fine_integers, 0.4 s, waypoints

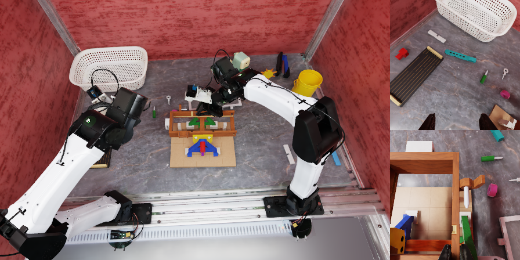R 326 13 149, 3 65 -76, 100 -5 0, 7. L 248 268 257, 66 32 -67, 56 -82 16, 43. Camera -133 34 831, 49 0 -87, -5 -100 -2
32593,1323,14893,-18606,-17697,-6902,720,24809,26758,25719,-26367,-9123,-12202,4308

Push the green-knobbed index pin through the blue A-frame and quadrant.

32728,1323,15093,-18595,-17753,-6971,0,28620,29899,27060,-25420,-10984,-14949,4337
